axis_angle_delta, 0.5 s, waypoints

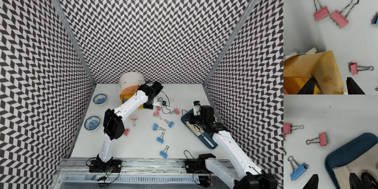R 295 -276 152, 70 7 -71, 10 -99 0, 46. L 368 24 177, 33 -2 -94, -94 13 -33, 45. Camera -103 64 880, 63 1 -78, 1 -100 -1

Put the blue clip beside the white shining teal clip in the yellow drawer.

right position: 0.0 0.0 0.0; gripper: 4.6
left position: -7.0 -6.2 -3.5; rotation: -0.13 0.73 -0.67 9.7; gripper: 5.2
